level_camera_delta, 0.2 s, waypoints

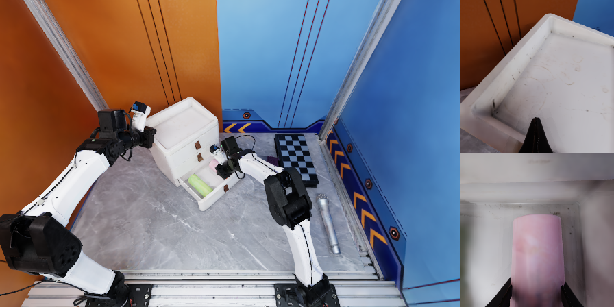R -45 752 535, -40 84 36, 69 1 72, 41. L -296 514 549, 28 50 82, 94 1 -33, 0. Camera 795, -1 76 65, 100 1 0

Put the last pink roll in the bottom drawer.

R495498501502501502459 L498515497494499501501
